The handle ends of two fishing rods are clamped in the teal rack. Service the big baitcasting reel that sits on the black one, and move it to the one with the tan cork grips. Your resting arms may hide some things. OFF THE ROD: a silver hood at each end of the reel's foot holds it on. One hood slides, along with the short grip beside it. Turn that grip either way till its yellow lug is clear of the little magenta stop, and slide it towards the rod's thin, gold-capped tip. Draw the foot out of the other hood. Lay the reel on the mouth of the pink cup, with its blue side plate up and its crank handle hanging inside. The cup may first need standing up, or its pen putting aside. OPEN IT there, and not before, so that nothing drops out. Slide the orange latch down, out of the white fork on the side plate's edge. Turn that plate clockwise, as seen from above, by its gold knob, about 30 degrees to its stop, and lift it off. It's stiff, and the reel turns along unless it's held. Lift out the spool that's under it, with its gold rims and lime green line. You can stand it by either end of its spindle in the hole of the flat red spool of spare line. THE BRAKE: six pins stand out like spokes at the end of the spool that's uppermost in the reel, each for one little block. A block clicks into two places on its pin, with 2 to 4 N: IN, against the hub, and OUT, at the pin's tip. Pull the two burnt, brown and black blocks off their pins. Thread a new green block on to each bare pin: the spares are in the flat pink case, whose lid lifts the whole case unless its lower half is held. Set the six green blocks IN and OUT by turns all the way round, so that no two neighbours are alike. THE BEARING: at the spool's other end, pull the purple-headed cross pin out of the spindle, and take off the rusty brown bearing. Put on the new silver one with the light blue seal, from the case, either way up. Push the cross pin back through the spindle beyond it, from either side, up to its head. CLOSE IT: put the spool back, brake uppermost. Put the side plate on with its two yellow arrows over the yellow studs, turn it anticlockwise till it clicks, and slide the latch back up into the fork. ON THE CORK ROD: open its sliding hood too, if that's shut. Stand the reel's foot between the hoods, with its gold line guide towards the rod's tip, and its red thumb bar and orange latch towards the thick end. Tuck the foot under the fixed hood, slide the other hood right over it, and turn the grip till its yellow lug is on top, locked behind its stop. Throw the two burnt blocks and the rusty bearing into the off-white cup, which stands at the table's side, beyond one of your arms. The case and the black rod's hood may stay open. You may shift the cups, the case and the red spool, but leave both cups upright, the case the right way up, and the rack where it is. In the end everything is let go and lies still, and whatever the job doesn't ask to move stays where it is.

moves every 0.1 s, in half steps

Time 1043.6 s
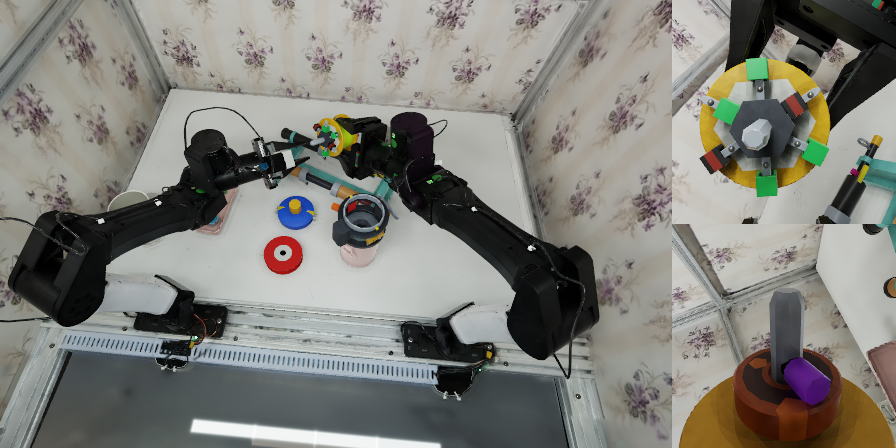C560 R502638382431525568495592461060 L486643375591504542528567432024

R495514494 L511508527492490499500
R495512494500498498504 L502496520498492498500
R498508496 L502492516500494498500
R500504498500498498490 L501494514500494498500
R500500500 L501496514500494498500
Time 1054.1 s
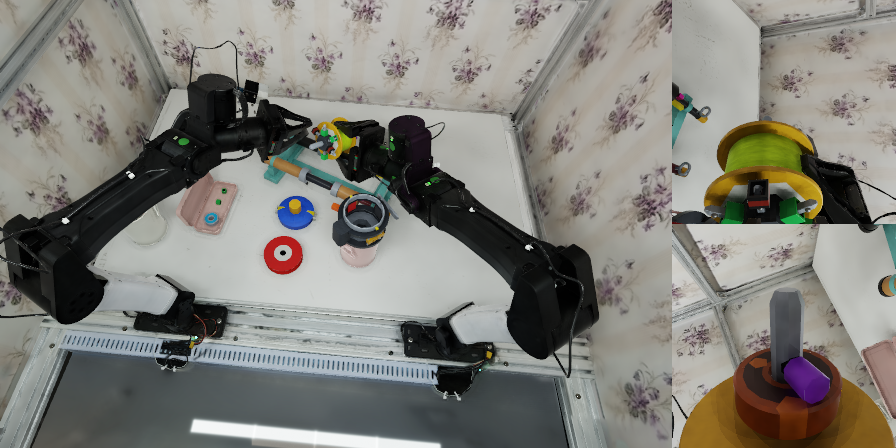C560 R501640381430525567496592461060 L487630379584530546534406500021

R500500498498500500490 L499524512490492505500
L497522512492492505500
R500500500500500500504 L497522510495492507500
L497524510495494507500
R500496500500500500490 L497524508495494507500
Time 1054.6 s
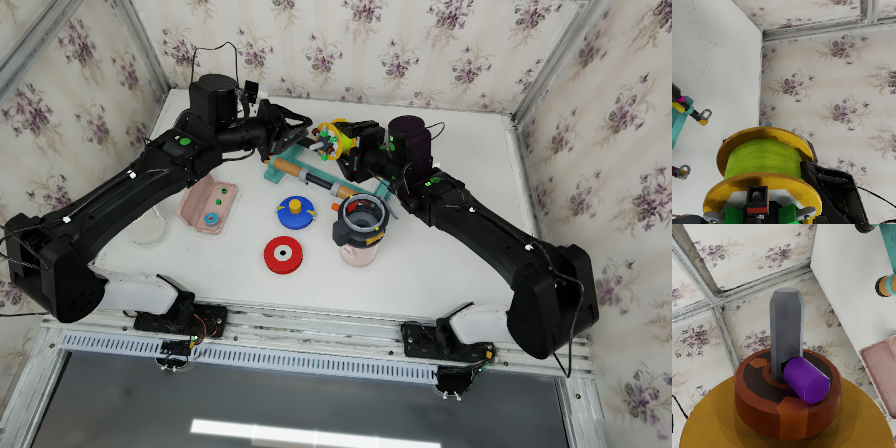C560 R501640381431526567497592461060 L487631380583530547534406501021

L499522506494496505500
R500496500500500500504 L498516502494498505500
L498514500
L498510498
R500498500500500500490 L500506498
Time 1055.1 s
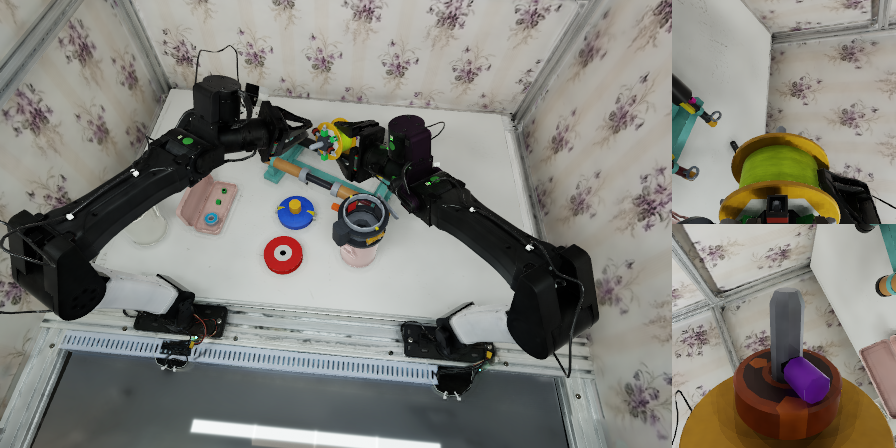C560 R501640381431526567497592460060 L486633381581533548536407504021

hold
R500500500500500500504
hold
hold
R500500500500500500490 L507502505
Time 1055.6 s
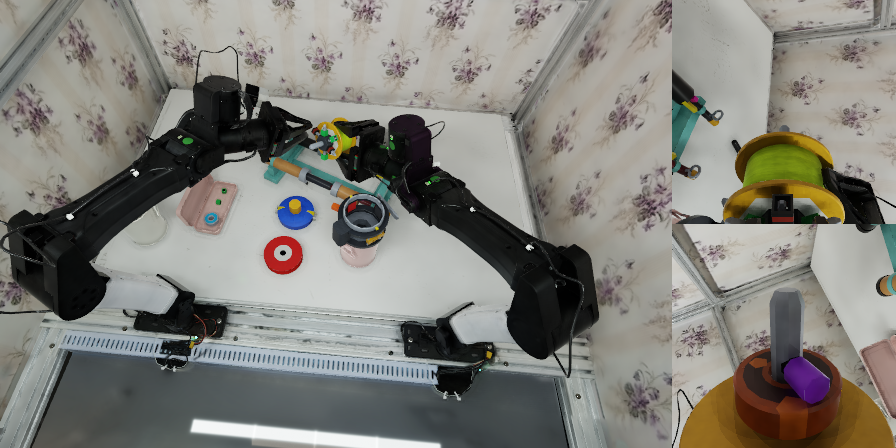C560 R501640381431526567497592460060 L486633381581534548536407505021

L511506511
R500500500500500500504 L517508514
L520504516502500496500
R500500500500500500490 L515494513505500493500
L509488509505498493500
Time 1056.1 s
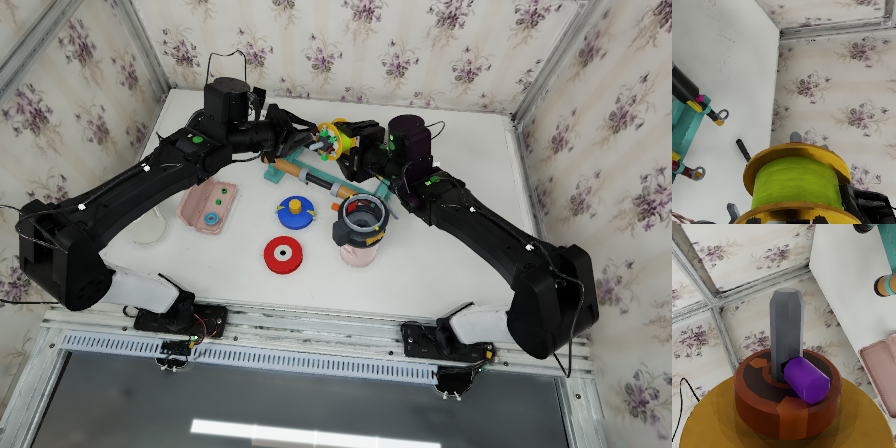C560 R501640381431527567497592460060 L489637383581535546537407506021

R500498500502500502504 L505486506506498495500
L504488504506498495500
L502490504506500495500
R500498500502500502490 L502490504
L502492502
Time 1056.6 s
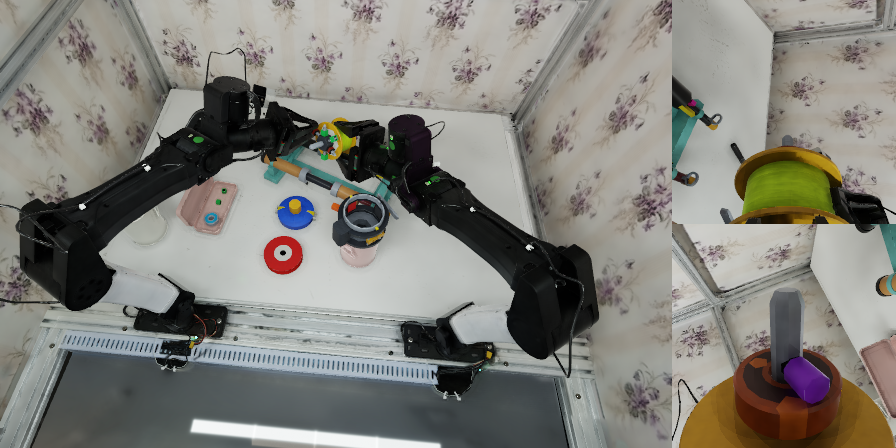C560 R501639381431526567496592461060 L489635383582533547535406505021

R500500500502500500504
hold
R500506498500500500490 L498506498
R500506498 L498506498
R500508500498500498504 L498508498
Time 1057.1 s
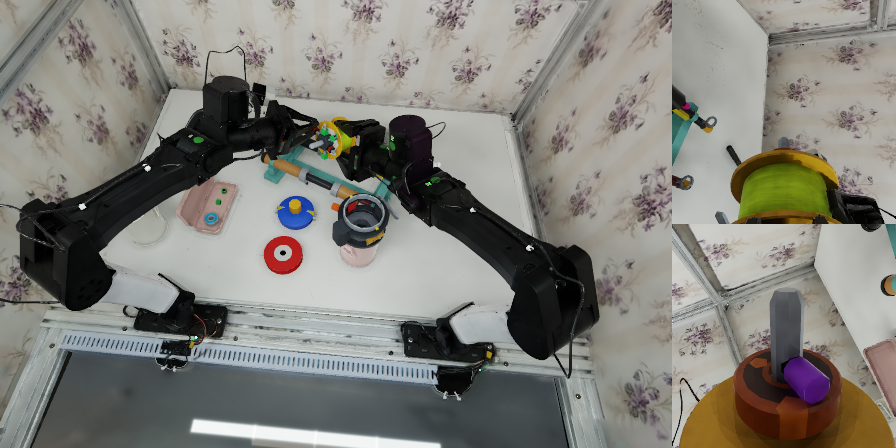C560 R501639381430525567496592462060 L490634384582532548534406503021

R500506500 L498506498
R500504500498500498490 L498506498
R500504500
R500506500498500498504
R500504500
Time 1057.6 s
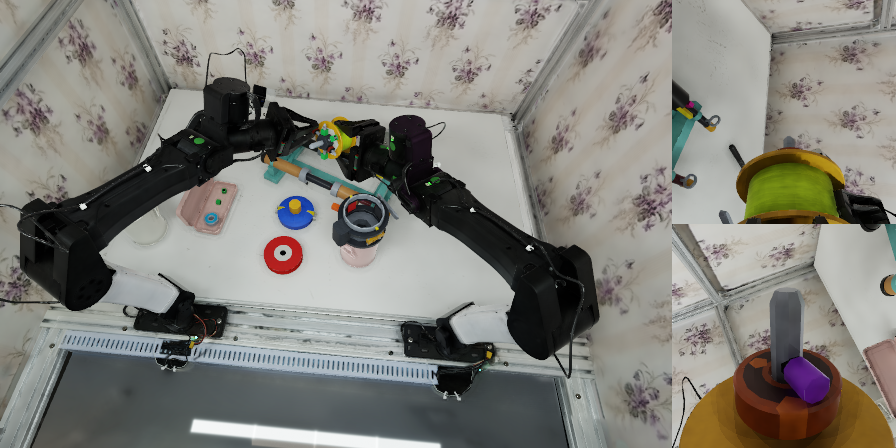C560 R501639381430525567496592461060 L489635384582532548535406504021

R500504500498500498490
R500504500
R500502500500500500504
hold
R500500500500500500490
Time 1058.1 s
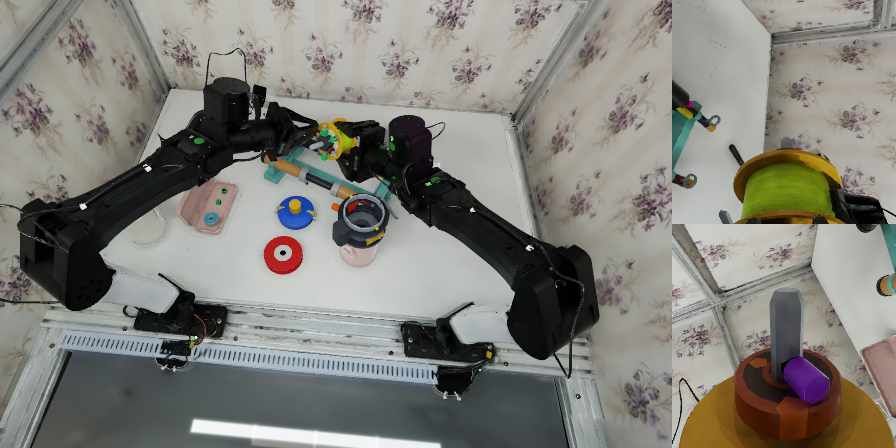C560 R501640381431526567496592461060 L489635384582532548535406504021

L500498498500500502485
R500500500500500500504 L500498498500500502485
L500498500500500500494
hold
R500498502500500500490
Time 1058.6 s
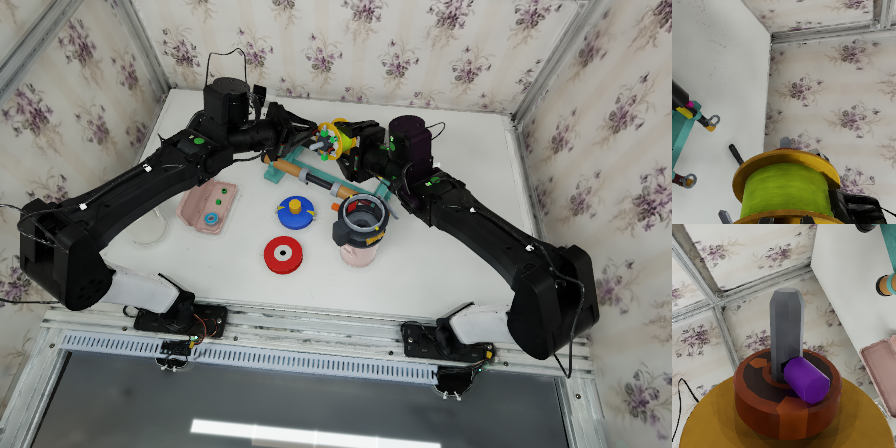C560 R501640381431526567496592461060 L489635384582532547534406504010

hold
R500498500500500500504
hold
R498498500500500500490
hold
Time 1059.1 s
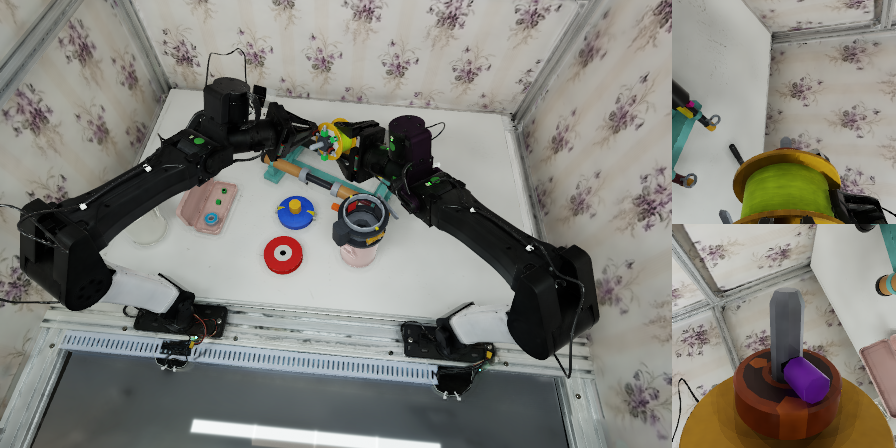C560 R501640381430526567496592460060 L489636383582532547535406504010

R500498502500500500504 L495496507
L489494513500498500500
R500498502502500500490 L487494515
L484492522
R500498502502502500504 L482492526
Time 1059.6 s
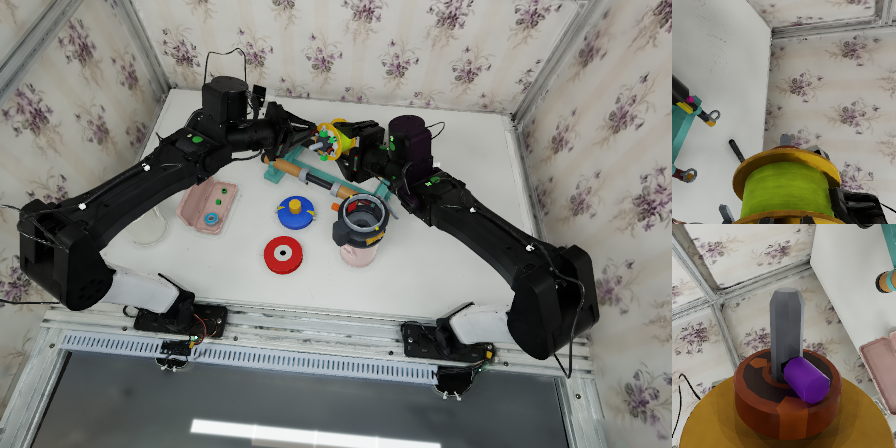C560 R500639380430526566497592460060 L489635383583533545534406505010

L481490532
R502502504 L483494532504494502500
R504504504500502500490 L488496525504496502500
L499500512
R500502500500500500504 L501500510
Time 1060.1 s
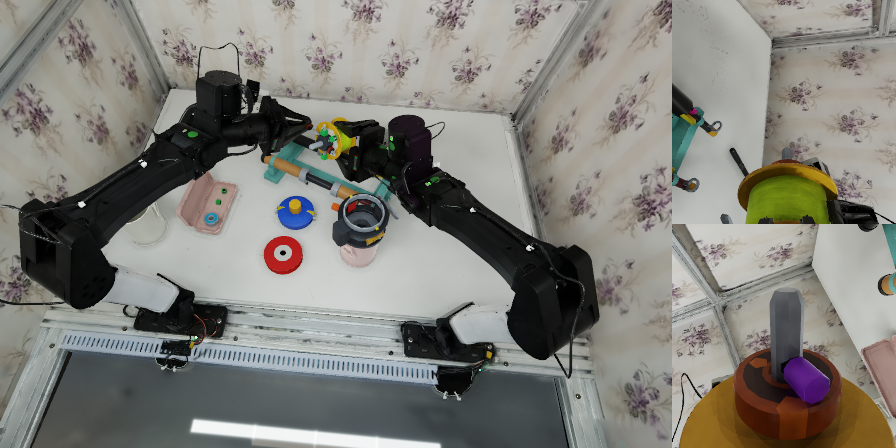C560 R501639381431526567496592461060 L486634386582532548534406505010

L501500510
R500502498500500500490 L501500510
R498502498 L501500510
R498502498500500500504 L501500506
L502498502
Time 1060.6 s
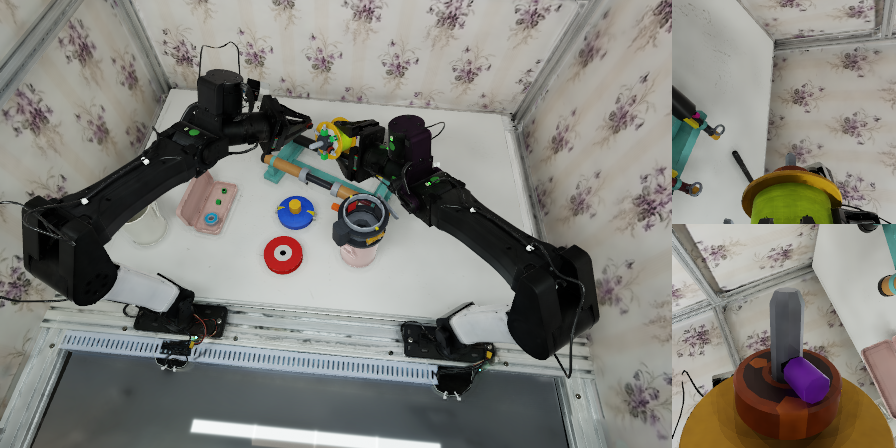C560 R501639381431526567496592461060 L486635387581533548535407505010

L502496500
R500502500500500500490 L502496500
L502496500
R500502500500500500504 L502496500
hold
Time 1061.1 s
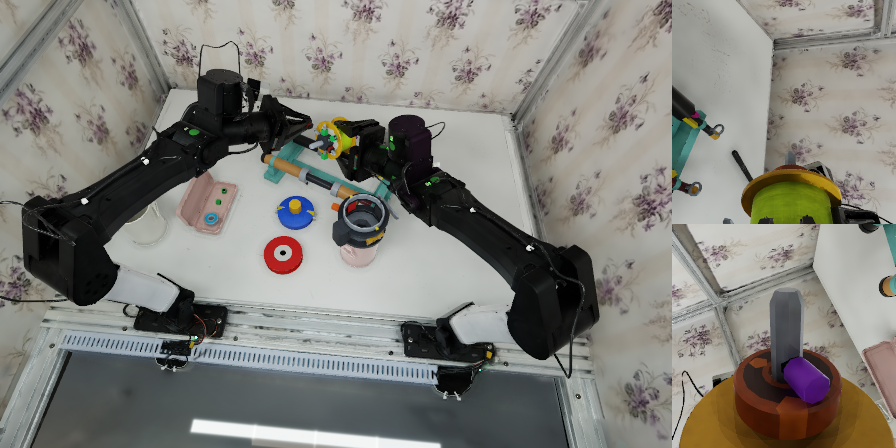C560 R501639381431525568496592461060 L486635387581533548535406505010

R500504500498500500490
hold
R500502500500500500504
hold
R500502500500500500490 L483492486
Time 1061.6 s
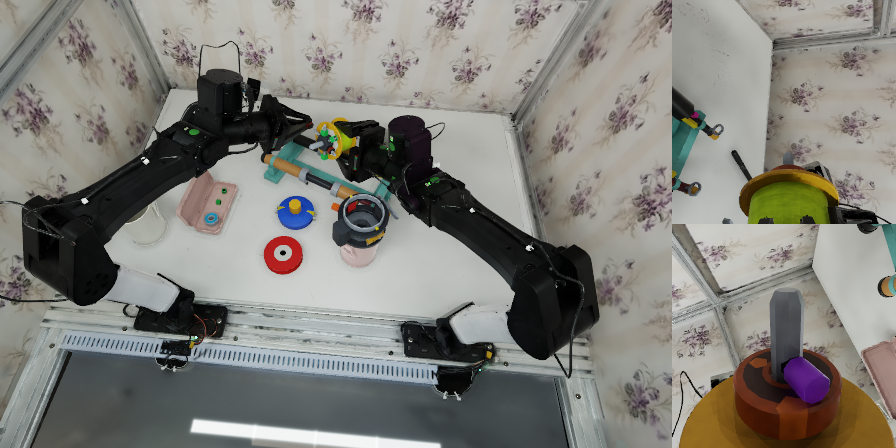C560 R501640381431526568496592461060 L486634387582533548535406504010

L465486469
R500500500500500500504 L438494460495490507500
L419510451487484513500
L395550454470470525500
R500500500500500500490 L376588464457456536500
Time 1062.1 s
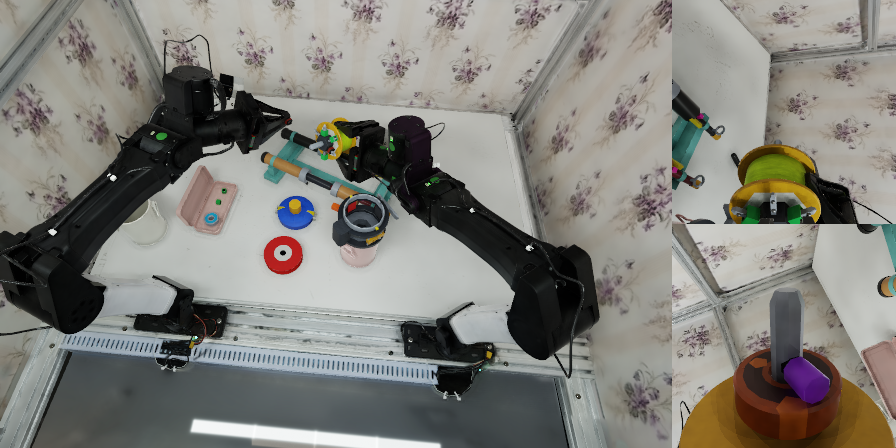C560 R501640381431526568496592461060 L474628382576534555536407507010

L358616465446446543500
R500500500500500500504 L346624462442440548500
L337624457440436550500
L333616452443436552500
R500500500500500500490 L330606448443436552500
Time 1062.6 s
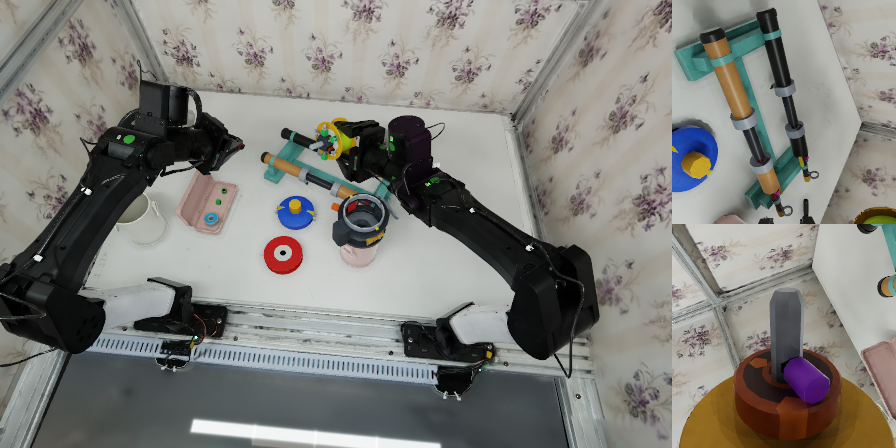C560 R501640381431526568496592461060 L446645379541567562547426548010

L330598444445434551500
R500500500500500500504 L330594440445436551500
L331596438445436551500
R500500500500500500490 L329594438442434550500
L333588436444434550500
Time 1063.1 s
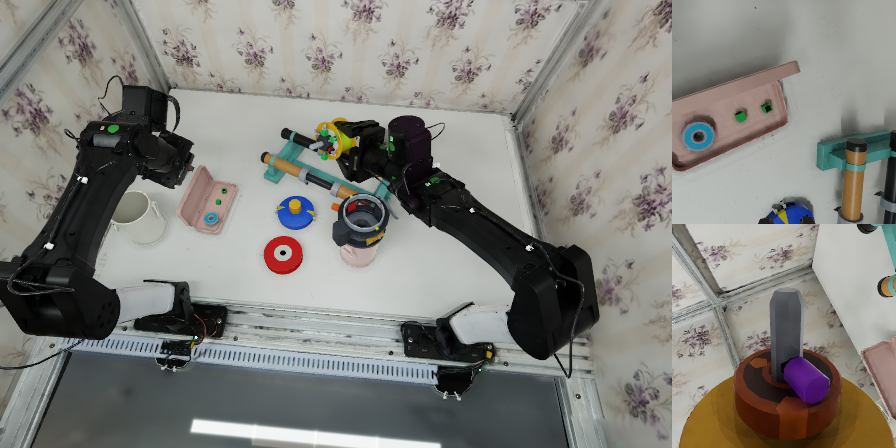C560 R501640381431526568496592461060 L416659374497588548537456582010

R500500500500500500504 L335586431444434550500
L337584429444434550500
R500500500500500500490 L352578428446440545500
L368570426450446541500
R500500500500500500504 L397554431457456536500
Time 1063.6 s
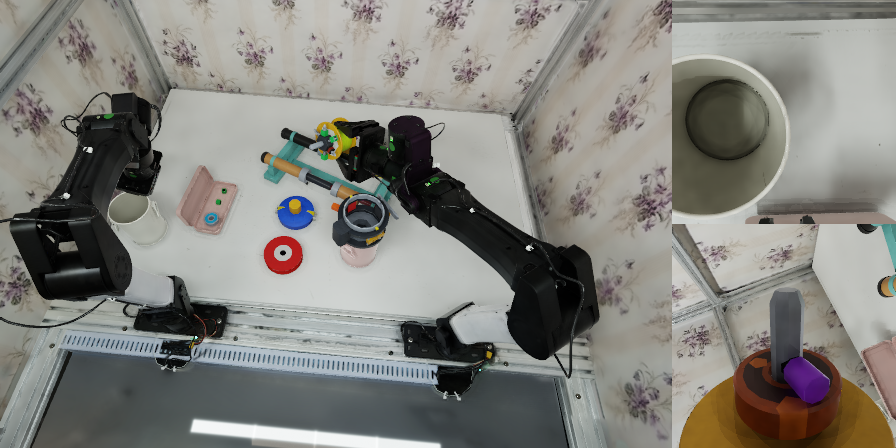C560 R501640381431526568496592461060 L388672369463591517510486598010

L416542436463464532500
R500500500500500500490 L447528445472474523500
L467518451477484516500
R500500500500500500504 L484512455483490512500
L490512459483492508500
